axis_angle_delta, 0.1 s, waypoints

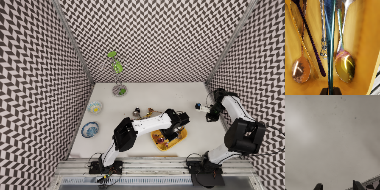R 272 -379 126, -1 -2 -100, 85 -53 1, 34. L 157 -77 106, -1 -2 -100, -86 -52 2, 5. Camera -120 73 871, 63 0 -78, 0 -100 -1

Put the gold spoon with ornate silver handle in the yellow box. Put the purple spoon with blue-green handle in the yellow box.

right position: 2.1 -3.0 -0.9; rotation: 0.08 -0.06 -0.99 7.6; gripper: 3.5
left position: -0.9 -2.4 -0.4; rotation: 0.16 -0.07 0.98 6.7; gripper: 0.0
